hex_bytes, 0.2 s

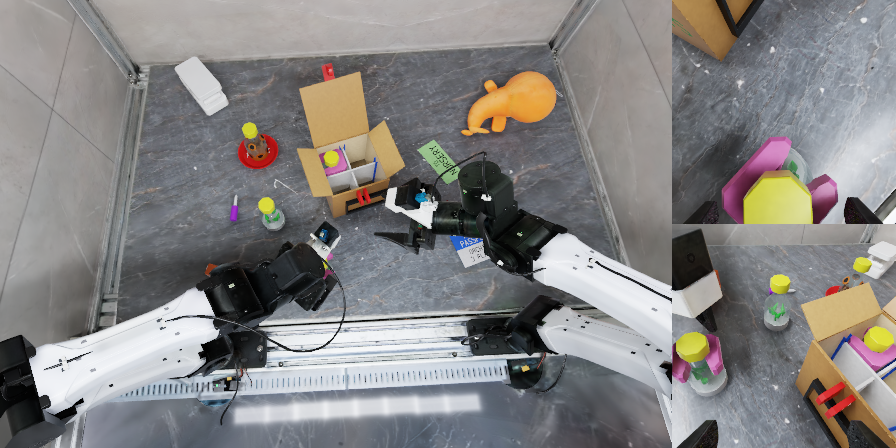R 81 631 241, -87 44 23, 20 -11 97, 74. L -49 705 160, 36 84 41, 77 -2 -64, 67. Camera 804, -1 94 34, 100 2 0

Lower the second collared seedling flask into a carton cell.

75281186B7D27EA8043697FE7FB7FD7F67F87F748C
